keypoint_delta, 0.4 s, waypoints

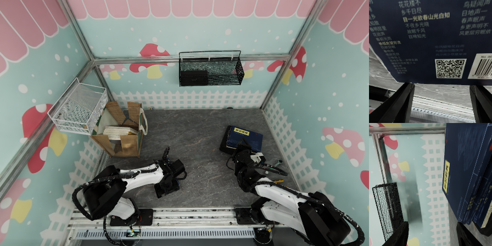R 303 716 446, 27 17 95, -9 98 -15, 60. L -93 875 245, 0 100 -8, 92 3 39, 70. Camera 890, 0 77 64, 100 0 0

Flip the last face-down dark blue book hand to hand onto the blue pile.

R464483563373535505401522488 L475497558506499501490501517
